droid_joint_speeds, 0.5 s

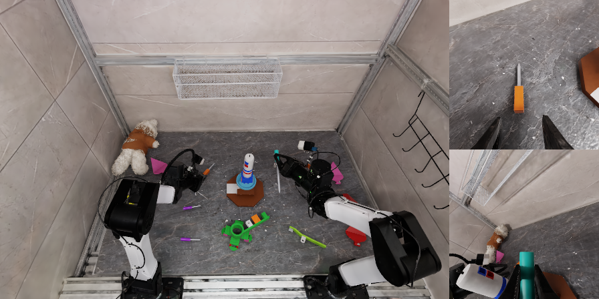R joints 16 84 35 40 -17 40, 405 -145 219, 84 53 -13, 33 -67 -67, 15. L joints -9 107 45 25 22 16, 436 169 52, 67 -49 -56, -59 -81 0, 43. Camera -122 67 897, 64 -1 -77, -1 -100 0

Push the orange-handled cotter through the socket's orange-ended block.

[0.04, -0.31, -0.06, -0.58, -0.16, -0.74, 1.00, 0.01, 0.03, -0.01, 0.04, 0.00, -0.01, 0.55]
